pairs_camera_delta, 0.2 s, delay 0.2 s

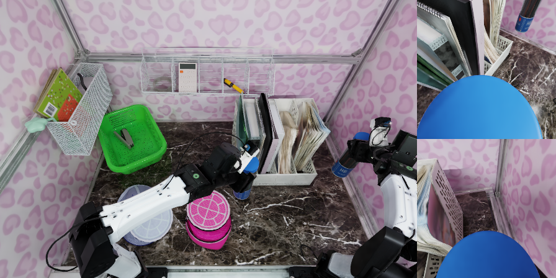R 526 18 778, 12 -33 94, 99 11 -9, 64. L 123 102 731, 65 -2 76, 61 60 -52, 62. Camera 885, -1 -64 -77

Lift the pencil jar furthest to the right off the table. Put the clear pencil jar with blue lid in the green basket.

R: position x=-47 y=+35 z=-39 rotation rx=-0.2 ry=-7.5 rz=-8.8 grip=-42 | L: position x=-130 y=-64 z=+22 rotation rx=+0.3 ry=-12.4 rz=-15.4 grip=-41
